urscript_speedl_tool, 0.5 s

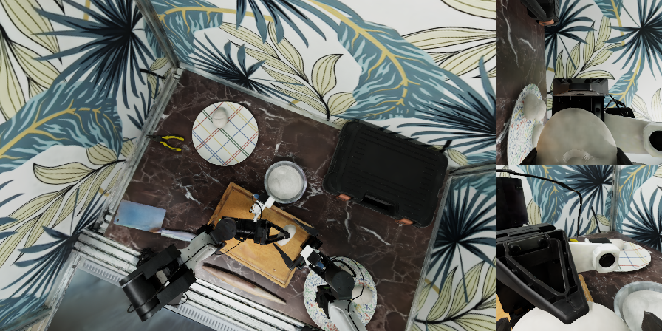R 118 756 -94, -75 1 66, 66 -1 75, 90. L 110 758 -93, 99 0 -13, 0 -100 0, 52. Camera 909, 0 99 15, 100 0 0

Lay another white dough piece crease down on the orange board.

speedl(in_tool([-0.002, 0.000, 0.000, 0.00, 0.00, 0.00]), a=5) # right
rq_move(1) # right
speedl(in_tool([0.000, 0.001, 0.000, -0.01, 0.01, 0.00]), a=5) # left
rq_move(139) # left
